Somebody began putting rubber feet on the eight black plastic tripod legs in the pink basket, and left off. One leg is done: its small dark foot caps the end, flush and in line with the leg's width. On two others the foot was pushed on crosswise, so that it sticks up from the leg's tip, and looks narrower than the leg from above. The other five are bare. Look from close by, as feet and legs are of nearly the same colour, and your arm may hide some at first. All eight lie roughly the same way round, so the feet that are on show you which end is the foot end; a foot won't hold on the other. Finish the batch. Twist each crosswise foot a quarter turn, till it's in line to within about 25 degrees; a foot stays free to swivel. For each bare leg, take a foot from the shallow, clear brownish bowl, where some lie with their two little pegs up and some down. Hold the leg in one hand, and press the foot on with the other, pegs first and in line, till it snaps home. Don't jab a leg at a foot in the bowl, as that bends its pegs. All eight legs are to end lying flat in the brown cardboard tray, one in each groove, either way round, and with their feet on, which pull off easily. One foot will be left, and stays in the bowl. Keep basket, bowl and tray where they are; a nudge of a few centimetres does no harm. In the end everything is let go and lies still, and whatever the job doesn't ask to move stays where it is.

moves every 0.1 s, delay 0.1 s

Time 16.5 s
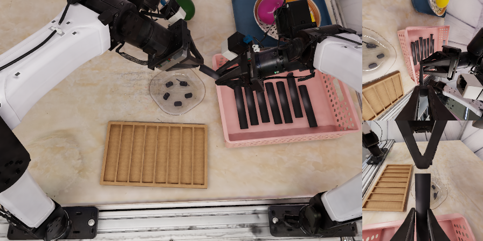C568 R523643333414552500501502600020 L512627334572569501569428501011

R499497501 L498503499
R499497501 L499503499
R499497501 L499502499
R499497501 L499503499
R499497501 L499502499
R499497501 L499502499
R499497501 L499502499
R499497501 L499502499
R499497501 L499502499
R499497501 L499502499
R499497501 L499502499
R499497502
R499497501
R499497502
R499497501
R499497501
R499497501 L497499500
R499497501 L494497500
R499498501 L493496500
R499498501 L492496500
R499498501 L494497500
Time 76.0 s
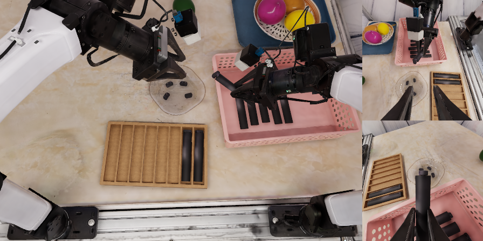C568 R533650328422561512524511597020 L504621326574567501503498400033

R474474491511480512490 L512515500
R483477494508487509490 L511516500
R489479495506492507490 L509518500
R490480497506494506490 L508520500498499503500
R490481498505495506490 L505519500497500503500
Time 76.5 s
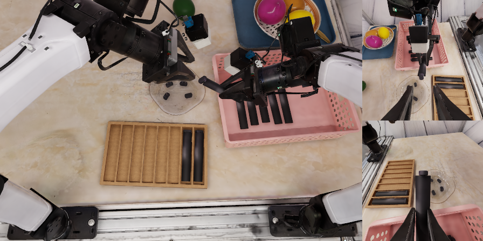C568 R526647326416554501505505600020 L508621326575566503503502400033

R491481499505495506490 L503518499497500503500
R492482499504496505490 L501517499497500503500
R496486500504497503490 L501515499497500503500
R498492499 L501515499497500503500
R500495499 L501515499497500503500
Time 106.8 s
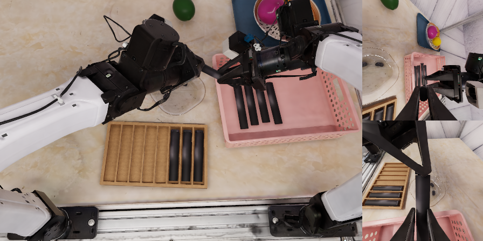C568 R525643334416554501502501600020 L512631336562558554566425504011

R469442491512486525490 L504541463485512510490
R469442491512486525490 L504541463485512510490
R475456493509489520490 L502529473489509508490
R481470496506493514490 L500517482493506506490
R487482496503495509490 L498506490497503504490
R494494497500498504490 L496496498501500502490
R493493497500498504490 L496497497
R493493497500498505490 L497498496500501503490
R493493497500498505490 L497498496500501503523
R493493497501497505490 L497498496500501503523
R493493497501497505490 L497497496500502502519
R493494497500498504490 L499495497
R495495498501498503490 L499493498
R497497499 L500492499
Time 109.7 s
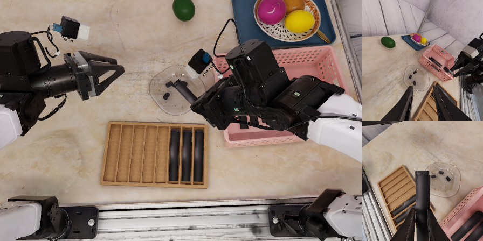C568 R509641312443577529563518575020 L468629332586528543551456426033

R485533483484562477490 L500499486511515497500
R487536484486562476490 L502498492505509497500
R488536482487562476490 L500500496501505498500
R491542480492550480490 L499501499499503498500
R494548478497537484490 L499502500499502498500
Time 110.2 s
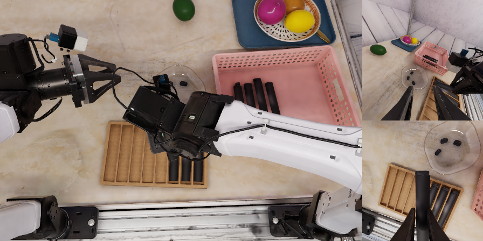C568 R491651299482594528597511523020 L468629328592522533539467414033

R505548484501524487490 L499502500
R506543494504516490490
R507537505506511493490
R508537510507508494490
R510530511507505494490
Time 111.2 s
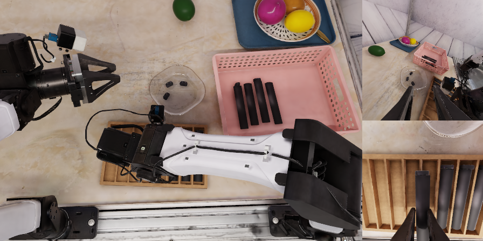C568 R487669291496597525600504498020 L467629328593521531537467413033

R512511508506502493490
R509508506504501495490
R505503505503501497490
R502499503
R501499501
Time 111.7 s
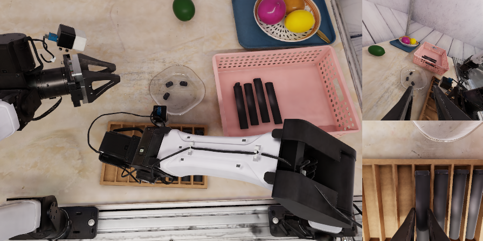C568 R490672293502595530600499497020 L467629328593521531537466413033

hold
hold
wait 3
R500500499499500500514
R500500499499500500511
R500500499499500500510
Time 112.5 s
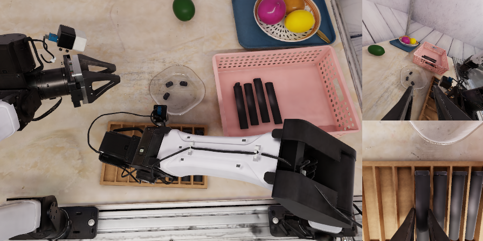C568 R490672293502595531600499497026 L467629328593521531537466413033

hold
hold
hold
R499485500
R499472500
R500463520502494502500
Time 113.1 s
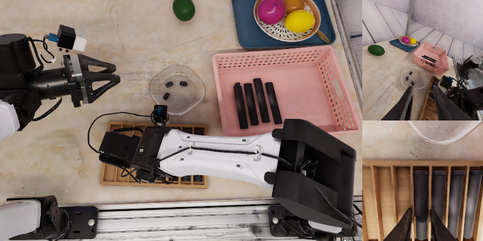C568 R490671293503595531600497497031 L467629328593521531537466413033

R503459539504488502500
R508466559506481503500
R508471574508477504500
R504477577509473504500
R499481577510470505500
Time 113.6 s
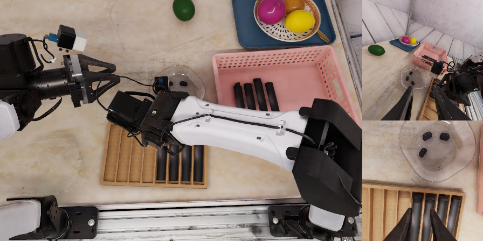C568 R493664307501595533600496507031 L467629328593521531537466414033

R495481576510468506500
R492481578511467507500
R490498571510471506500
R490517562509475504500
R489529540506482503500
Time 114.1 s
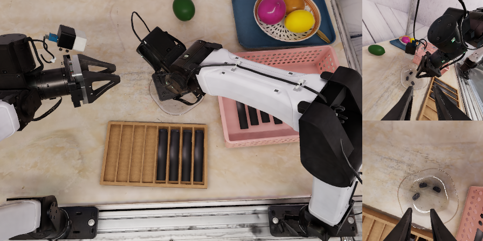C568 R497661338487592538593498536031 L467629328593521531537466414033

R487530525505487504500
R486518515506492506500
R489511511506495506500
R491505510505496505500
R492502509504497504500
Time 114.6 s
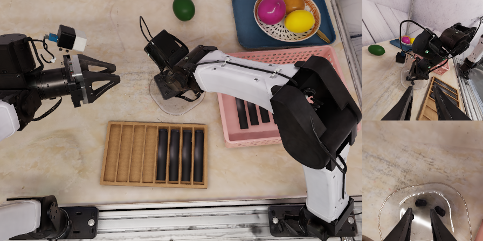C568 R495673344483591538588497547031 L467629328593521531537466414033

R493499508503498504500
R495499507502498503500
R495499507502498503500
R495499507502498503500
R496498506502499503500
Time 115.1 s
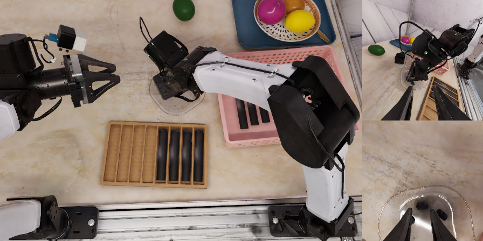C568 R494673344481590538588498548031 L467629328593521531537466414033

R498498506502499502500
R500498504
R501499502
hold
hold
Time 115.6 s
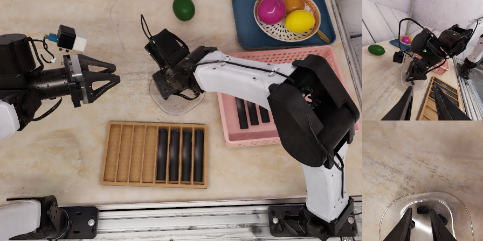C568 R493673346478589540587499549031 L467629328593521531537466414033

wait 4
R502501497
R502502496500499500500
R501504497
R499503500
R497499502
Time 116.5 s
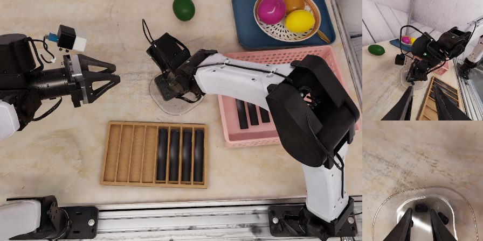C568 R495675345480590539587498550031 L467629328593521531537466414033

R497501503
R497504502
R498503502
R498506501
R499509500
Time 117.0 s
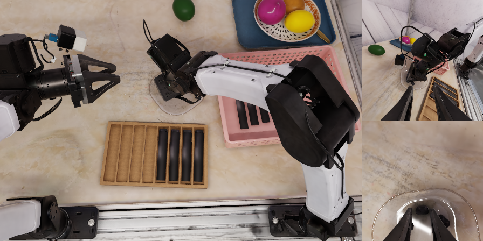C568 R494675345478589540587499550031 L467629328593521531537466414033

R499509500
R499507500
R500506499
R500506499
R500507499
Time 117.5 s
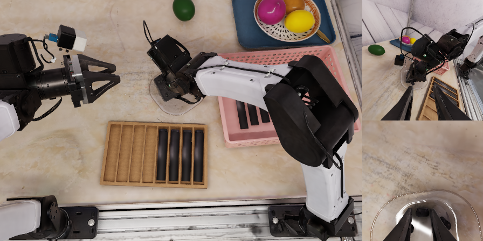C568 R494676346478589540587499550031 L467629328593521531537466414033

R500506499
R501506499
R501506498
R502506498
R502506498499499499491
R502506498499499499491
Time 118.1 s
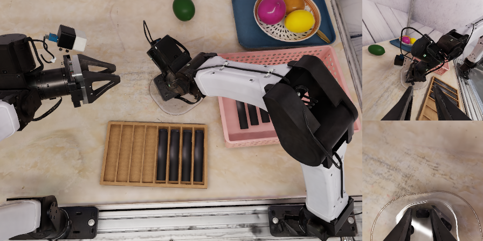C568 R493676346477588541587499550029 L467629328593521531537466414033

R503506498498499499485
R504506497498500498490
R504506496498500498493
R505506496498500498494
R504506496498500498494
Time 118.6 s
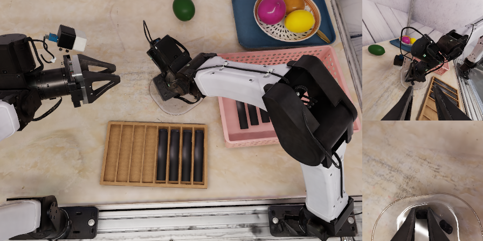C568 R493676346476588541586500551019 L467629328593521531537466414033

R504506496498500498494
R504494496497501501504
R504482496496501503500
R504460496494502508500
R503437496493502512500
R500415492493503516500
R492397491496504521500
R487405489495506532500
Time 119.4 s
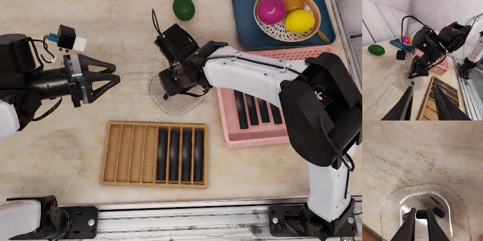C568 R496669344472591532587510548019 L467629328593521531537466414033

R487423486491507540500
R490443483487508546500
R487453482485508549500
R479448482487508553500
R474437484491508556500
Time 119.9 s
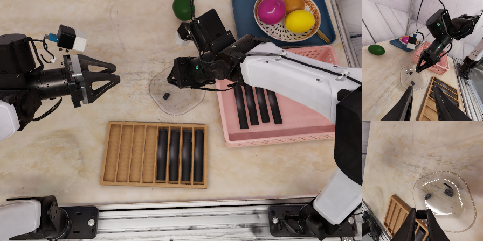C568 R497656338445581521582546533019 L467629328593521531537466414033

R473429486493508558500
R474424488494508558500
R476423489495508558500
R479421489496508558500
R482421493500507551500 L508504495506502498500
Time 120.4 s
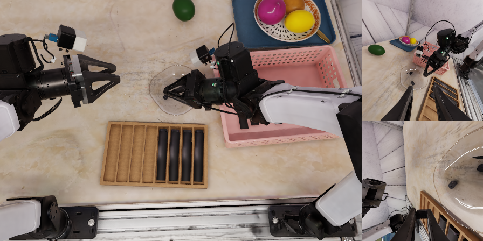C568 R493653327414547517548587502019 L467629328593521531537466414033

R485427495502505544500 L515509490512503497500
R487437496505502532500 L532507488521505494500
R490443498508500522500 L546497492531507492500
R493449500509500516500 L546485499535506491500
R494460499508500511500 L539475504536503490500
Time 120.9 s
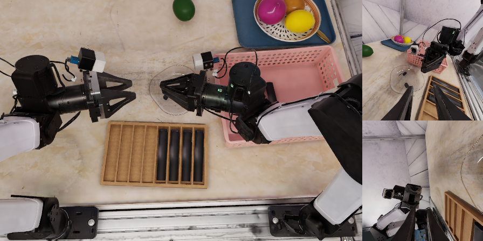C568 R490642326404513524511599490019 L477638322595515526529473408033

R495466498508500509500 L524471506529500492500
R495470498507499507500 L511473505521498494500
R496473499507499506500 L503478504514498495500
R498478500506500504500 L502485503508498497500
R499481501505500503500 L502490502505499498500
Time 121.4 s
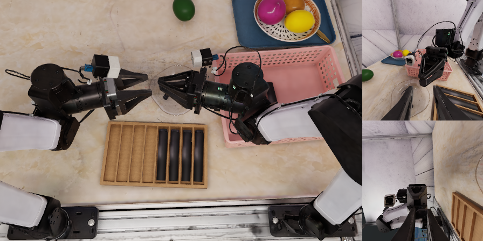C568 R489636325403506523504600493019 L484633323597504526526495404033

R499488501503500502500 L502494501503499499500
R499495502 L502495500
L501496500
R500502501 L501497500
R500502500 L500498500
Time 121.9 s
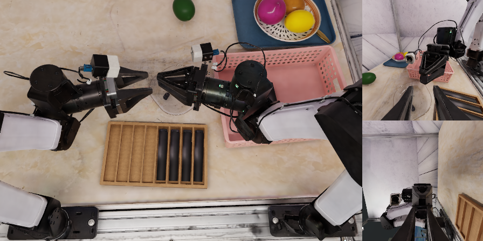C568 R489632325403502523501600497019 L485632324596502527527498404033

R500503500
R500503500
R500503500
R500503500
R500503500
R500502500
R500502500
R500502500
R500502500
hold
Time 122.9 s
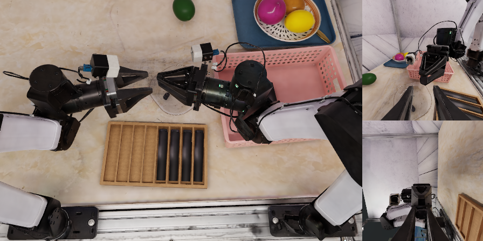C568 R489632325403502523501600497019 L485631324596502527527498404033

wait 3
L505501500
L509501500
L512501500
L511502502
L509502505
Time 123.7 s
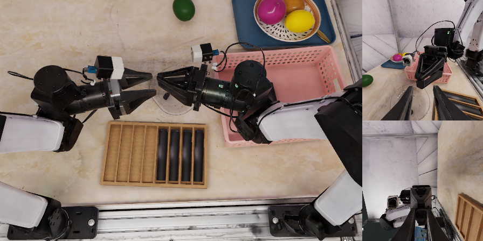C568 R489632325403502523502600497019 L487631322597502525525498403033

L509502507
L508503507
L507504507
L505505506
L504505506
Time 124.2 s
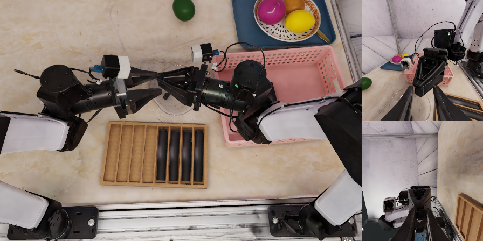C568 R489632325403502523502600497019 L490630323597501525525500403033

L503506506
L502506505
L501506505
L501505504
L501505504
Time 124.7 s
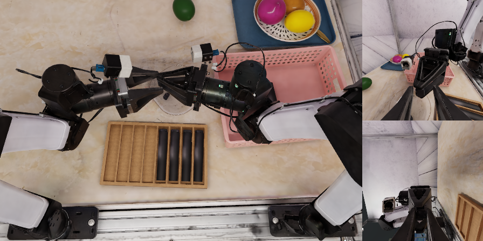C568 R489632325403502523502600497019 L491631323597501526526499403033

L501504504
L501502502
hold
hold
hold
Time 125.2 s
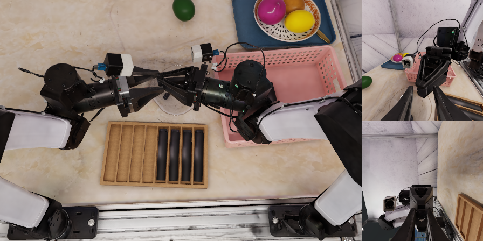C568 R489632325403502523502600497019 L491632324596502527527498404033

hold
L499500500
L498500500
L497500500
L496500500
L496500500
L497500499
L498500499
L498500499
L498500499
L498500499
L498500499
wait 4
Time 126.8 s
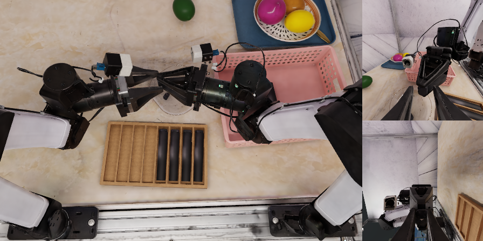C568 R489632325403502523502600497019 L491632324596502527527498404033

L499500499500500500490
L498500499500500500490
L498500499500500500493
hold
hold
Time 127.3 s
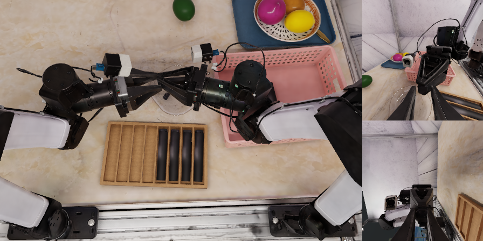C568 R489632325403502523502600497019 L490632324596502527527498404023

hold
hold
L500499500500500500477
L500500500500500500477
L501500499500500500490
L501500499500500500490
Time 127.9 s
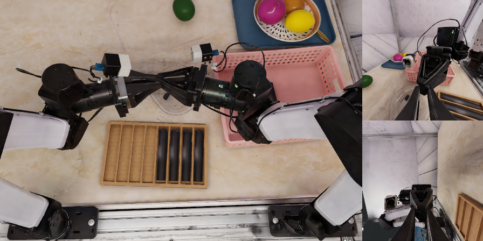C568 R489632325403502523502600497019 L490632324596502527527498404011

L501500499500500500491
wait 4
R500500501500500500514
R500500501500500500512
R500500501500500500508
hold
hold
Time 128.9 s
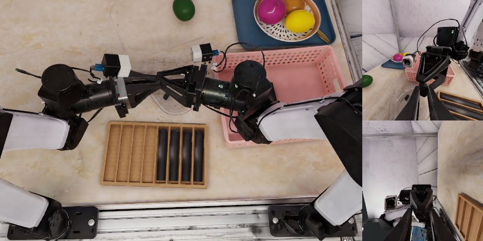C568 R489632325403502523502600497031 L490632324596502527527498404011

hold
R511500503
R522500506
R535502506500500496500 L495500500494499501491
R543502503501499492500 L490500499487497503491
R551503497502496479500 L481501496476494507491
R555507493502494468500 L474505496465492510491
R560517490500494458500 L474510497456490512491
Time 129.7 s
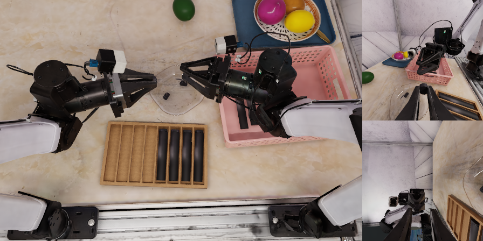C568 R502632331404509528508600498031 L488629323596505529529493405011

R562527487497493453500 L478514500449490513491
R569540483493494447500 L485513503446490514491
R579542480492495443500 L489511504444489514491
R586537478493495440500 L494506505444488515491
R589532475494494439500 L498502506444487515491
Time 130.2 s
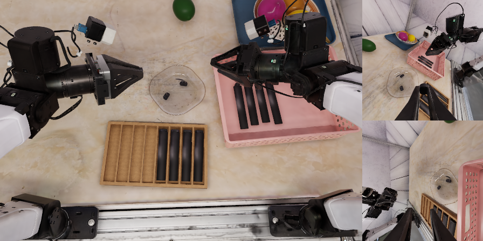C568 R524635336420551531555583505031 L481623326589532532544452424011

R588530472494494441500 L500501507444487515491
R583530471493494444500 L503500504444488515491
R578528475493496447500 L503499501445488515491
R575523482496497448500 L503496499446488515491
R561533487497498460500 L501499494454490513491
